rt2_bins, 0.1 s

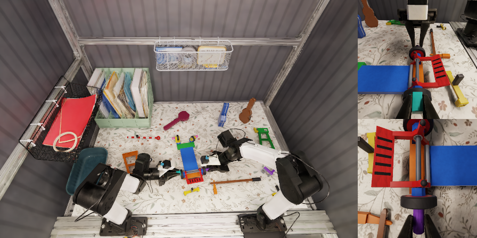R 238 -99 52, -9 55 -83, 99 15 -1, 13. L 212 71 74, 15 -95 -28, -99 -15 -1, 12. Camera -107 67 894, 63 -1 -78, -2 -100 0

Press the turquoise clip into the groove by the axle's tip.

0 128 128 128 128 128 128 255 128 128 128 128 128 128 255
